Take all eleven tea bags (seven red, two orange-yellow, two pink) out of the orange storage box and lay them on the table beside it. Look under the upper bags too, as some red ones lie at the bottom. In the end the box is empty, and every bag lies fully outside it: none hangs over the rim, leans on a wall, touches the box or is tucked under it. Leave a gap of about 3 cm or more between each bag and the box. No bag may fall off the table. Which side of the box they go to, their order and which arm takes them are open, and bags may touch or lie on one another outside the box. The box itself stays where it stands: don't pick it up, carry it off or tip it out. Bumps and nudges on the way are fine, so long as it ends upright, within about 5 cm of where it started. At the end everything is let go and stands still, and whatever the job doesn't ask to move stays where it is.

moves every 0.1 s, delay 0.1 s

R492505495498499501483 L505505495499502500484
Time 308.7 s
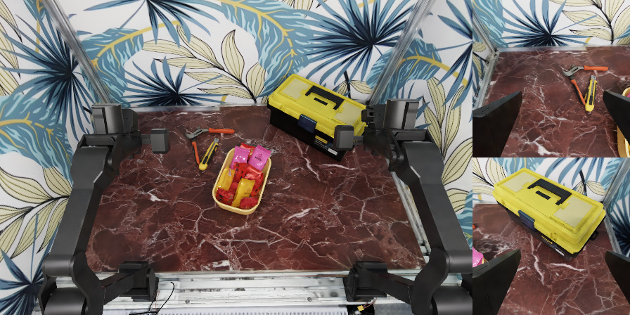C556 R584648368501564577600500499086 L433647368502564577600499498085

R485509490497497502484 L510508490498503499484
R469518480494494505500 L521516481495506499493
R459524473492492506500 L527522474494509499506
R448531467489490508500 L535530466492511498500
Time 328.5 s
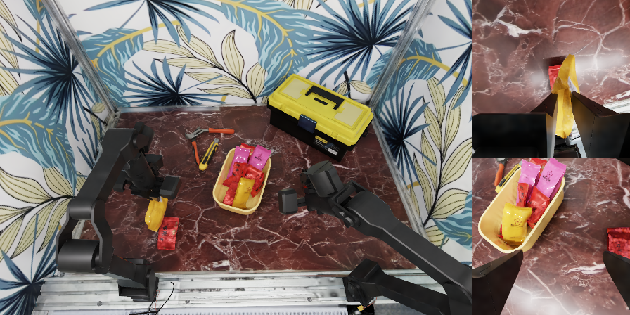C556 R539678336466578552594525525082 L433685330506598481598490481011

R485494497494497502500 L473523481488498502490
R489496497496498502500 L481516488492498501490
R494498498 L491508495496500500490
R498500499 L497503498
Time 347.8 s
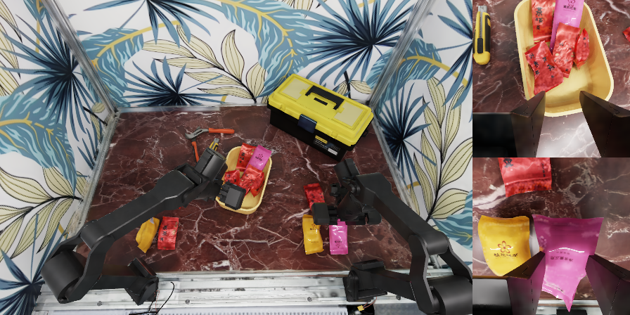C556 R577705322500600500600500499033 L491686346534584542587490452036

R500509499 L552525523498508502500
R500508500 L543527519498507501500
R500508499 L526525512499504501500
R500508500 L514522507
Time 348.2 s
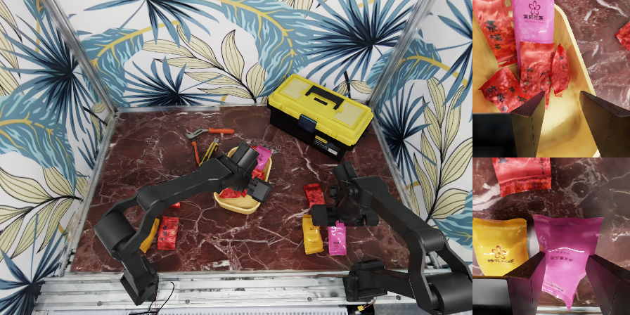C556 R577709322500600500600500499033 L511698354535586536581490443036

R500505500 L505513502
R500503499 L501505500
R500501498
R500501498
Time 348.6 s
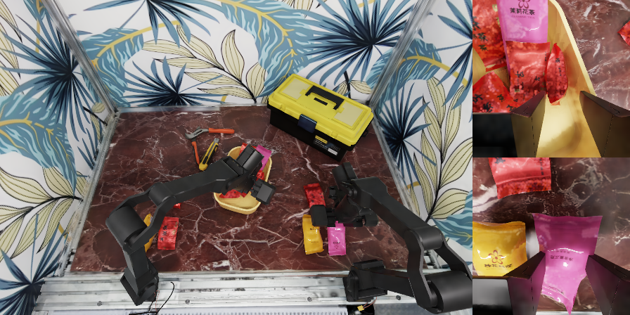C556 R577710322500600500600500499033 L512701355535586536581491442036

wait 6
L501506502
L502511505
L503514505
L503516503
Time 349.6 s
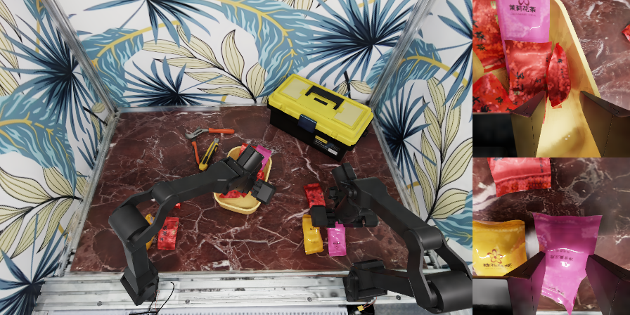C556 R577710322500600500600500499033 L513704356535586536581491443036

L504515502
L503515501
L502508501
L500503500
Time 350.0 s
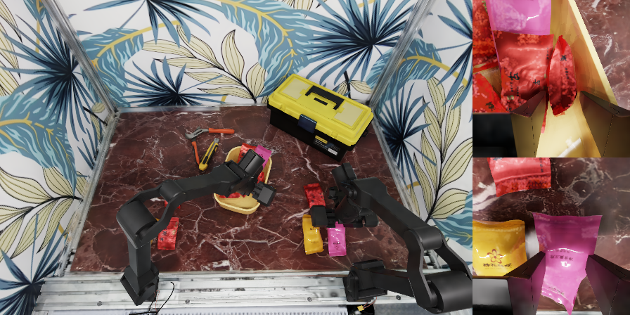C556 R577710322500600500600500499033 L514710357535586536581491443036

hold
hold
R500500501500500499538 L500500500500500500463
R500500500499500500538 L501500500500500500463
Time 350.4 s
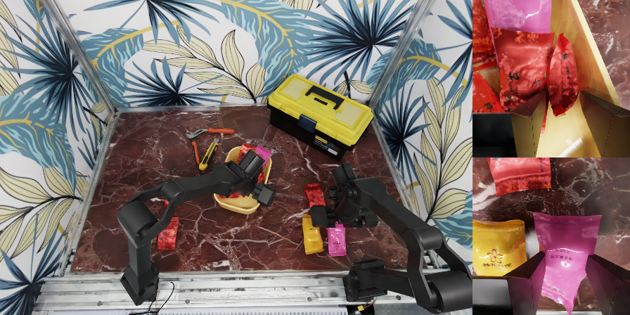C556 R576710322500600500600500500035 L514710357535586536581491443023

R500499500500500500535 L501500501500500500477
R500499500500500500513 L501500501500500500485
L500501500500500500485
L500501500500500500485
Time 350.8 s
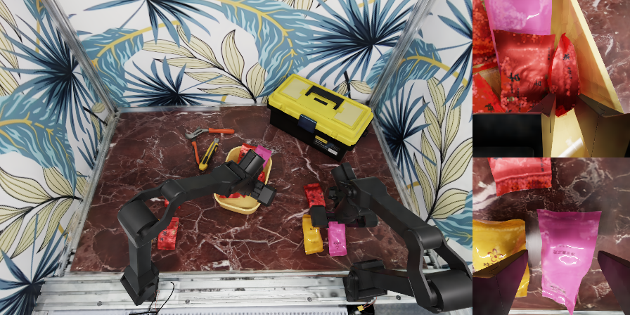C556 R576710322500600499600500499070 L514710357535586536581491443015

hold
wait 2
R500495500 L501490500
R500490500 L501481501
R500481500 L500468501500499500490
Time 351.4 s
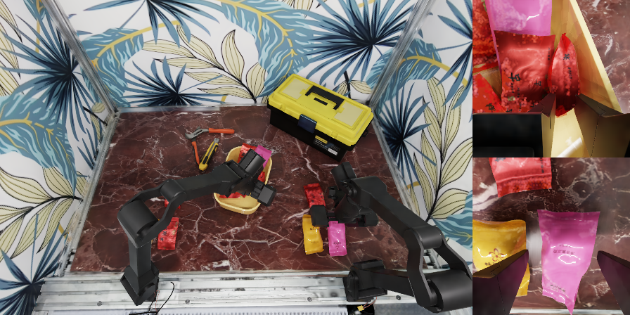C556 R576708322500600499600500499070 L514707357535587536581491443015

R500475500 L500460501
R497470501503500501500 L496448497499498499490
R495468502504499502500 L492439495499497499490
R485465504507498504500 L473458478497492499490
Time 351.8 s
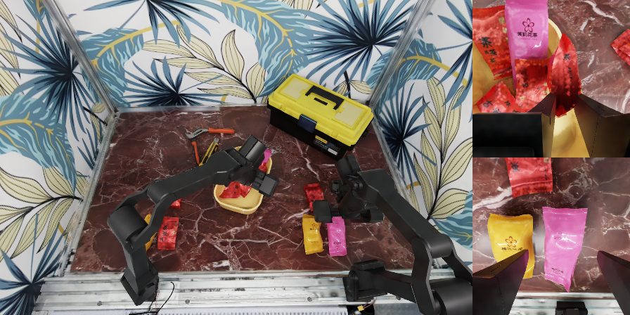C556 R576697322499600502600501500070 L513687356535587536583490445014

R478463506508497506500 L454482463495487499490
R466468510513495509500 L445499456494485498490
R459475513517494512500 L444501456494487498490
R453480514518493513500 L444504456494486498490
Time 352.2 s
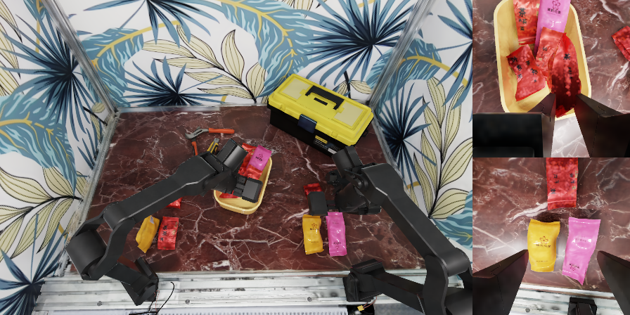C556 R563685326487598518599511508070 L493682340530589535591485462014

R453482515517494512500 L444505455493484498490
R454485513515495510500 L445511456494486499490
R456486512514496510500 L445516456496491500490
R464488511512496508500 L451519461497494500490
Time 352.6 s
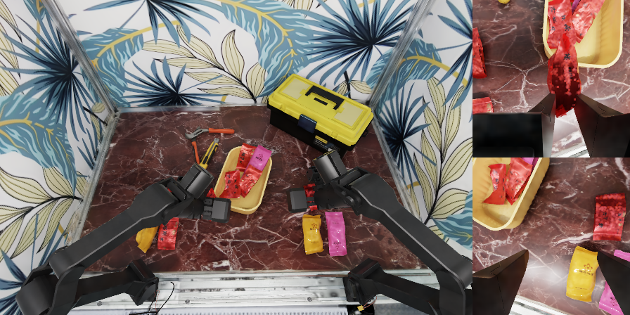C556 R544679332471588537595524518070 L471686323525591534596481480014

R471490509510497507500 L457520465497494499490
R479493506507498505500 L470515475498495499490
R485495505505498504500 L479511483499496500490
R493498502 L490505492
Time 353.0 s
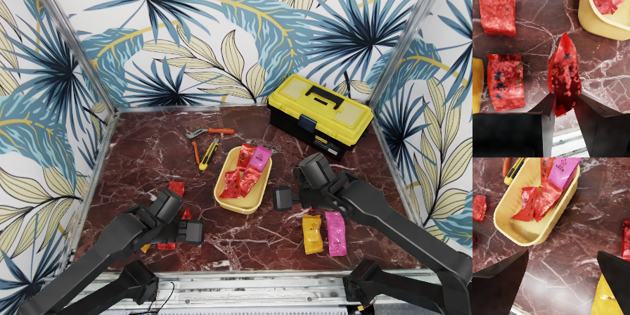C556 R535676334463581545592529525070 L457692312523592533597480487014

R498500500 L497502497
hold
hold
hold
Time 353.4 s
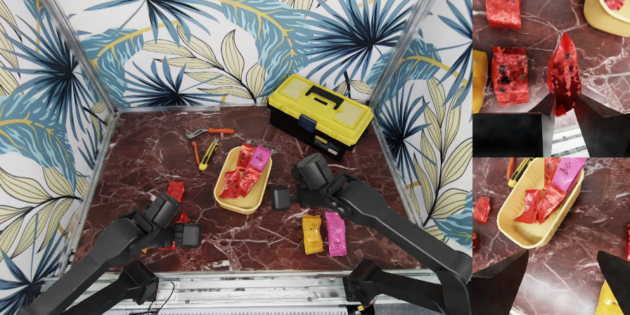C556 R534676335462581545592529526070 L457692311523592533597480488014

hold
R496504506497504500500 L500503501
R492508512495508500500 L500508500
R483514524492516500500 L500514500
R477518532489521500500 L500517500
R470524540486527500500 L500516500
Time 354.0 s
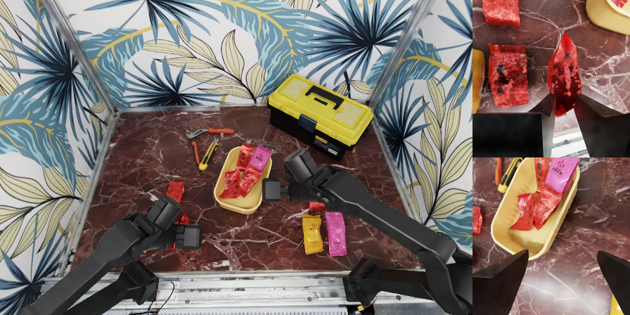C556 R528682343471586543595530504070 L457697311523592533597480488014

R467527545484530500500 L500513500
R467527544483532500500 L500510500
R470525541483532501500 L500508500
R476525532488522501500 L500509500
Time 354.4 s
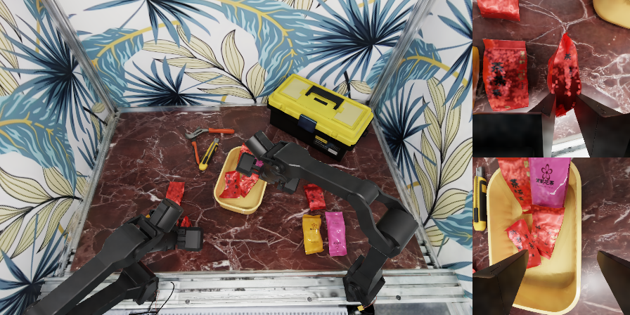C556 R515693359489594531587524457070 L456701311523592533597480488014

R482525524493512500500 L500509500
R489522514498504500500 L500508500
R494521508 L500508500
R496512503 L500505500
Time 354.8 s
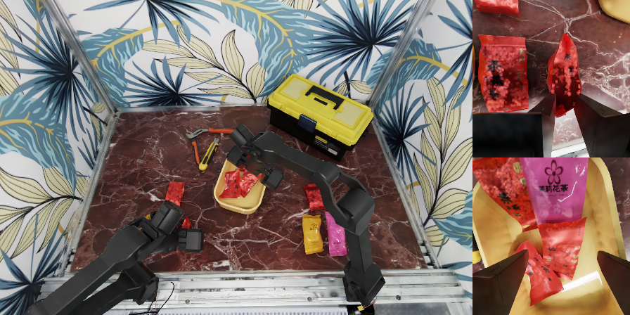C556 R510703366492596527582522446070 L456704311523592533597480488014

R499504502
hold
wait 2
R500508500
R501517500
